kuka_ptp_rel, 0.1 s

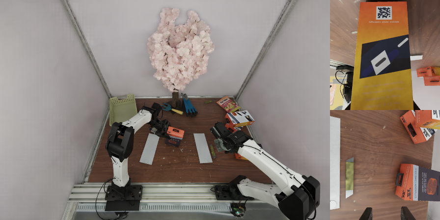R joints 30 64 54 -65 31 15, 228 -275 162, 43 -35 -83, 9 -90 42, 35. L joints -24 112 86 -57 45 -97, 312 42 120, -21 -68 -70, 95 -31 2, 50. Camera -120 59 887, 64 2 -77, 0 -100 -2

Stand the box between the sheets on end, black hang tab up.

R: GRIP(35.6)
L: PTP_REL {A1 0.03, A2 0.02, A3 -0.08, A4 0.07, A5 0.13, A6 -0.04}
L: GRIP(47.4)
